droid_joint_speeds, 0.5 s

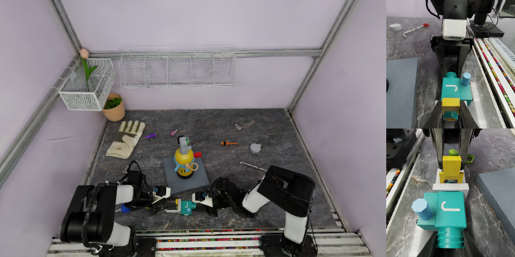R joints 54 110 27 49 -31 -20, 155 50 21, 1 87 -48, 100 -1 1, 33. L joints -2 85 19 -19 69 83, 158 139 69, 0 -95 -32, -100 0 2, 19. Camera -110 67 878, 63 -2 -77, -2 -100 0

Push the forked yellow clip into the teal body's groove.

[0.00, -0.02, 0.01, -0.05, 0.01, 0.00, 1.00, 0.03, 0.02, -0.02, 0.04, 0.09, -0.02, 1.00]
